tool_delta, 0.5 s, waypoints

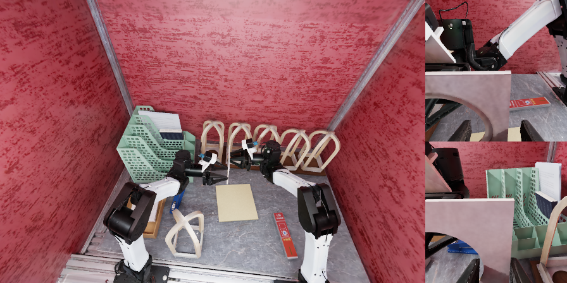R 105 642 515, -99 3 10, 10 4 99, 27. L 72 629 421, 100 -1 -9, -9 -1 -100, 45. Camera 872, 2 72 69, 100 -3 0

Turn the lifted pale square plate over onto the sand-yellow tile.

R489498477501467503473 L478530430507475501501
